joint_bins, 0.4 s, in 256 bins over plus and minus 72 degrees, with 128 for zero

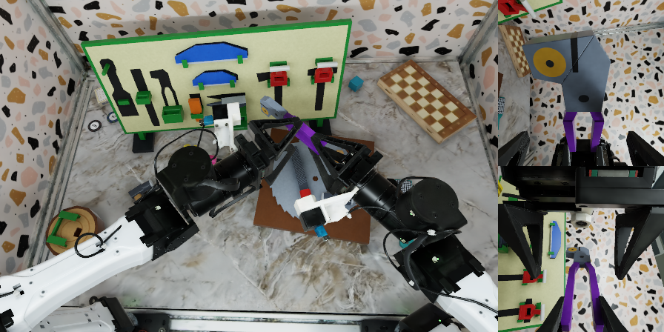R joints 30 52 37 20 -16 -90, 272 -92 348, 69 72 9, -7 -5 100, 33. L joints -49 78 57 20 5 -84, 287 -49 347, 58 -81 -1, -7 -7 99, 92. Camera -13 -21 860, 44 7 -90, 3 -100 -6

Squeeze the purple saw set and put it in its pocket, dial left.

128 128 128 128 128 128 0 127 133 131 131 125 127 208
